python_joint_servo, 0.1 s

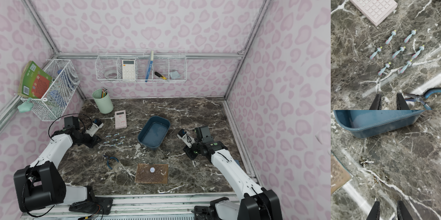R joints 19 73 50 -36 -17 -27, 279 -155 123, 36 44 -82, 77 -64 0, 23. L joints 20 79 53 -41 22 42, 307 348 105, 45 -23 -86, -44 -90 1, 21. Camera -91 -70 877, 64 5 -76, 7 -100 0
right.servo_j([0.326, 1.271, 0.875, -0.633, -0.302, -0.469])
right.gripper.move(0.023)
left.servo_j([0.353, 1.378, 0.929, -0.724, 0.378, 0.729])
left.gripper.move(0.021)

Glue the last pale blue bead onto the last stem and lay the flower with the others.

left.servo_j([0.344, 1.342, 0.891, -0.604, 0.331, 0.510])
